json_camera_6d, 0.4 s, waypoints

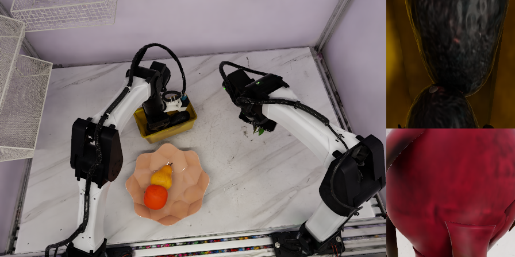R 214 -29 811, 38 13 92, 84 38 -40, 37. L -120 -23 933, 4 46 89, 34 83 -44, 51. Camera 869, -1 -46 -89
{"right": {"position": [0.214, -0.029, 0.811], "rotation": [0.395, -0.918, -0.036, 0.836, 0.375, -0.400], "gripper": 0.037}, "left": {"position": [-0.120, -0.023, 0.933], "rotation": [0.938, -0.322, 0.125, 0.344, 0.829, -0.441], "gripper": 0.051}}

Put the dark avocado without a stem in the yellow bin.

{"right": {"position": [0.214, -0.029, 0.812], "rotation": [0.395, -0.918, -0.035, 0.836, 0.375, -0.400], "gripper": 0.027}, "left": {"position": [-0.118, -0.023, 0.934], "rotation": [0.939, -0.325, 0.113, 0.341, 0.828, -0.445], "gripper": 0.046}}
